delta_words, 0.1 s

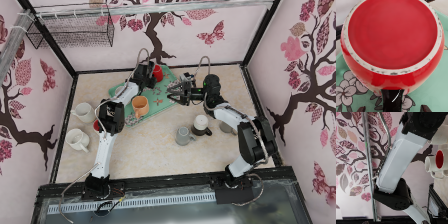R -2 675 477, -100 1 5, 1 100 -2, 44. L -118 907 744, 28 70 66, 92 0 -38, 45. Camera 956, -2 87 49, 100 2 0

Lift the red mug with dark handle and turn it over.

R right 0 tipaway 0 open 1 L right 2 down 5 away 6 tipaway 1 open 1
